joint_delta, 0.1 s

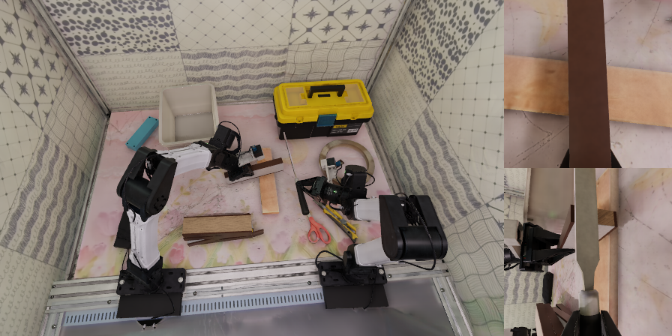R joints -1 82 16 28 -54 41, 277 -177 88, 49 79 -36, 5 -44 -90, 18. L joints -31 117 74 -18 27 42, 358 -4 54, 12 -63 -76, -98 -18 -1, 22. Camera -158 9 920, 52 -2 -85, -4 -100 0

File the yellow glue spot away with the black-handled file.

R499503501496499498482 L500500500500500500478
